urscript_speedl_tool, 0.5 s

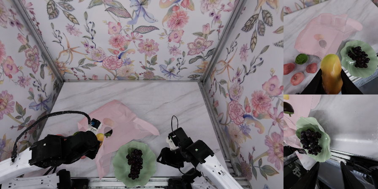R 108 764 218, -48 88 5, 87 48 -10, 50. L -199 661 274, 26 78 57, 91 0 -42, 37. Camera 884, 0 77 64, 100 -1 0

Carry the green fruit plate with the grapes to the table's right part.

speedl(in_tool([0.000, 0.025, 0.007, 0.11, -0.01, 0.03]), a=5) # right
rq_move(129) # right
speedl(in_tool([0.000, 0.000, 0.000, 0.00, 0.00, 0.00]), a=5) # left
rq_move(167) # left
